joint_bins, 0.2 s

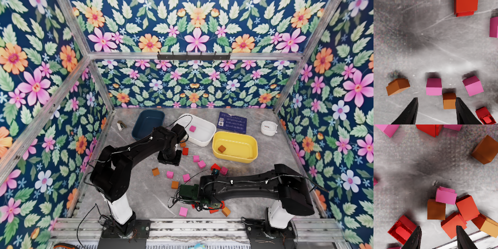R joints 80 97 65 -63 21 102, 114 -52 74, 33 -16 -93, -38 -93 3, 45. L joints -33 98 73 -60 -1 -23, 270 125 92, 6 -2 -100, -19 -98 1, 52. Camera -152 50 875, 65 0 -76, 0 -100 0

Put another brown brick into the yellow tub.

129 130 126 132 128 131 119 127 125 122 129 130 126 138
